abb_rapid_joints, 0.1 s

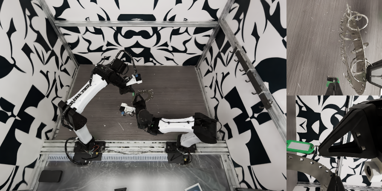R joints 73 78 40 43 64 -103, 240 -14 280, 99 16 3, -5 13 99, 1. L joints -34 99 107 -71 23 39, 282 21 265, 8 -56 -82, -98 -18 2, 2. Camera -189 -33 964, 53 -2 -85, 0 -100 2
T_ROB_R: MoveAbsJ [73.1,78.5,40.3,43.4,64.3,-102.6], vmax, fine, tool0;
T_ROB_R: g_MoveTo 1.4;
T_ROB_L: MoveAbsJ [-34.4,98.7,106.9,-70.8,23.3,39.0], vmax, fine, tool0;
T_ROB_L: g_MoveTo 2.0;

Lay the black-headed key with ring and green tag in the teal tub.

T_ROB_R: MoveAbsJ [73.1,78.4,40.0,42.7,64.0,-102.3], vmax, fine, tool0;
T_ROB_R: g_MoveTo 0.0;
T_ROB_L: MoveAbsJ [-34.4,98.2,107.5,-70.1,24.0,38.7], vmax, fine, tool0;
T_ROB_L: g_MoveTo 0.0;
